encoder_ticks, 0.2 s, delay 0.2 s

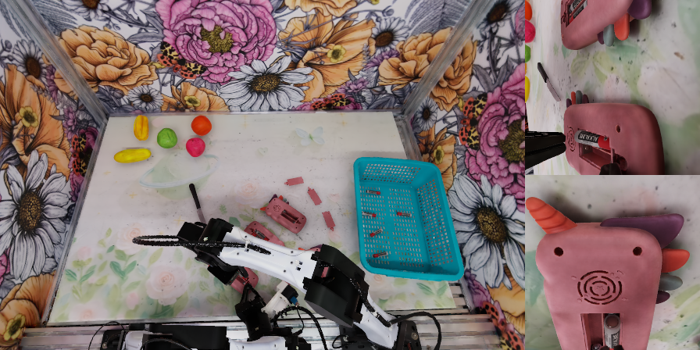R joints 65 129 108 -75 -1 13, 172 68 50, -7 -9 -99, 78 -63 1, 3. L joints -92 121 67 -65 -55 -50, 123 34 32, 83 24 -50, -40 -38 -84, 0. Camera 31 6 843, 48 -2 -88, -3 -100 1
2788,3519,3273,1196,2033,2199,3,997,3426,2805,1307,1422,1484,0

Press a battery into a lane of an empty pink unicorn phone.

2787,3513,3253,1210,2033,2199,4,1002,3438,2798,1329,1443,1481,0
